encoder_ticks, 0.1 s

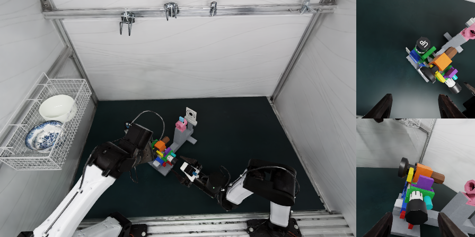R joints 63 109 28 84 12 -17, 233 72 137, 63 77 3, 73 -61 29, 61. L joints -35 61 73 -71 -20 -40, 230 216 257, 59 0 -81, 15 -98 10, 65. Camera -129 82 875, 64 -2 -77, -4 -100 -1
2760,3293,2365,3003,2188,1850,61,1646,2743,2879,1244,1824,1598,65

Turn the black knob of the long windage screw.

2751,3301,2386,2983,2184,1824,61,1646,2743,2879,1244,1824,1598,66
